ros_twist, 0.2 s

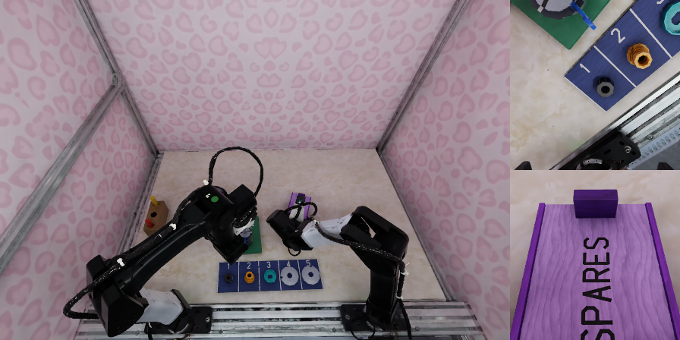R 348 -102 35, 77 -26 -58, -32 -95 1, 82. L 153 148 203, 0 0 -100, -70 -71 0, 78. Camera -115 61 884, 64 0 -77, -1 -100 -1

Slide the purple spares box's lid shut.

right_twist: {linear: {x: 0.000, y: 0.000, z: 0.000}, angular: {x: 0.00, y: 0.00, z: 0.00}}
right_gripper: {position: 0.092}
left_twist: {linear: {x: 0.000, y: 0.000, z: 0.000}, angular: {x: 0.00, y: 0.00, z: 0.00}}
left_gripper: {position: 0.079}
